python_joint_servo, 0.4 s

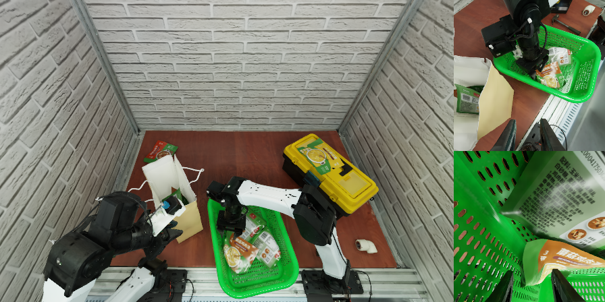R joints 59 121 94 -69 -21 66, 143 56 57, -36 12 -92, -14 -99 -8, 38. L joints -25 37 76 -88 21 22, 80 200 301, 40 -58 -71, -82 -58 1, 24. Camera -121 59 883, 63 1 -78, 1 -100 0
right.servo_j([1.035, 2.114, 1.644, -1.196, -0.367, 1.144])
right.gripper.move(0.038)
left.servo_j([-0.435, 0.647, 1.324, -1.534, 0.361, 0.381])
left.gripper.move(0.024)

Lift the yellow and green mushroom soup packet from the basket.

right.servo_j([1.044, 2.112, 1.567, -1.110, -0.374, 1.160])
right.gripper.move(0.035)
